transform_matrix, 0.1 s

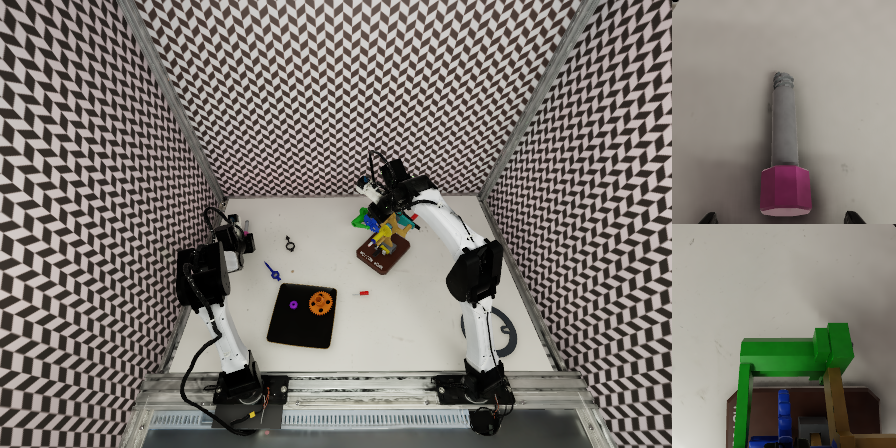R 480 -49 189, 37 40 -84, 74 -67 1, 5. L 505 430 27, 82 10 -56, 13 -99 1, 56. Camera -120 56 881, 63 1 -78, 0 -100 -2
right matrix: 0.559 0.743 0.367 0.480 0.627 -0.669 0.399 -0.049 0.542 0.007 -0.840 0.189; gripper: 0.005
left matrix: 0.552 0.128 0.824 0.505 0.078 -0.992 0.102 0.430 0.830 0.008 -0.558 0.027; gripper: 0.056

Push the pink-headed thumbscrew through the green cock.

right matrix: 0.560 0.744 0.365 0.480 0.627 -0.668 0.400 -0.049 0.541 0.005 -0.841 0.189; gripper: 0.000
left matrix: 0.545 0.126 0.829 0.513 0.078 -0.992 0.099 0.427 0.835 0.011 -0.551 0.026
